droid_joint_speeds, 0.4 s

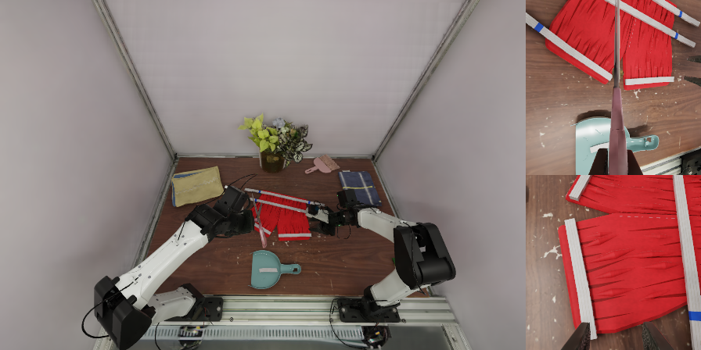R joints 9 95 48 -23 -40 -61, 305 -146 64, 16 68 -72, 98 -22 1, 37. L joints -37 70 64 -54 7 -42, 234 110 201, 33 -39 -86, 0 -91 42, 9. Camera -98 64 895, 63 0 -78, 0 -100 0

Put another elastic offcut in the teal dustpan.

[-0.38, 0.38, 0.38, -0.22, -0.20, -0.35, 0.58, 0.00, 0.00, 0.00, 0.00, 0.00, 0.00, 1.00]
